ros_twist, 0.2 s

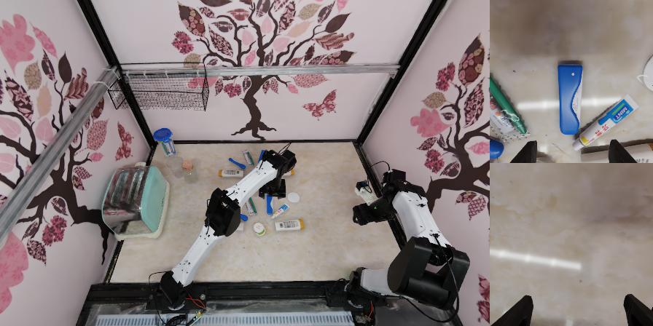R 234 -381 111, 16 3 -99, 18 -98 0, 74. L 355 -44 74, 4 -2 -100, -6 -100 2, 58. Camera -127 63 881, 64 0 -77, -1 -100 -1

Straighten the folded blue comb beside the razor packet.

right_twist: {linear: {x: 0.000, y: 0.000, z: 0.000}, angular: {x: 0.00, y: 0.00, z: 0.00}}
right_gripper: {position: 0.074}
left_twist: {linear: {x: 0.002, y: -0.001, z: -0.003}, angular: {x: -0.02, y: 0.00, z: 0.03}}
left_gripper: {position: 0.057}
